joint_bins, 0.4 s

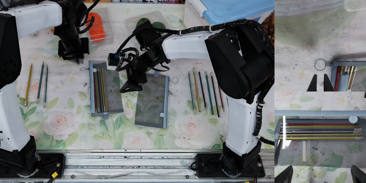R joints 36 117 72 -21 -39 -54, 292 36 48, -11 69 -72, 99 15 0, 90. L joints -16 116 85 -57 1 -23, 370 194 53, 4 -3 -100, 12 -99 3, 11. Camera -119 -8 704, 48 -2 -88, 0 -100 2

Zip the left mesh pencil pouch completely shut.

128 127 128 128 128 128 243 128 128 128 128 128 127 30
